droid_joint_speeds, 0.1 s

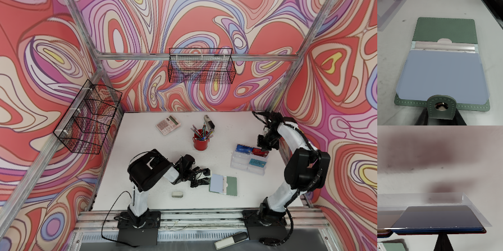R joints -9 99 82 -72 1 8, 316 -355 128, 2 -2 -100, -30 -95 1, 0. L joints -45 111 35 32 43 32, 184 -41 13, -10 -85 -51, -99 11 2, 21. Camera -124 74 888, 63 -1 -77, -2 -100 1

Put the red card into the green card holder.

[0.00, -0.01, 0.04, -0.03, 0.00, 0.00, 1.00, 0.00, 0.00, 0.00, 0.00, 0.00, 0.00, 0.85]
